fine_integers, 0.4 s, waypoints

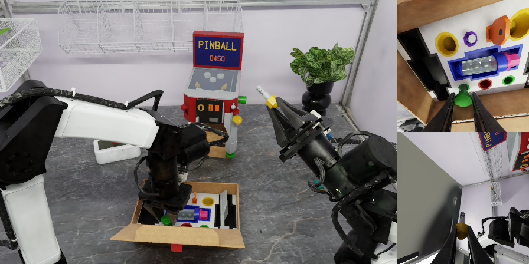R 179 -147 345, 68 56 47, 12 56 -82, 19. L 165 74 62, 0 0 -100, -35 -94 0, 27. Camera -357 22 678, 81 -3 -58, -4 -100 0
17883,-14661,34547,-8826,6378,-4678,1936,16503,7398,6177,-30857,5652,17,2737

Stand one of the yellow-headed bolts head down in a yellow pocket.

17868,-14673,34593,-8876,6346,-4615,728,16509,7495,4815,-30862,5762,11,1664
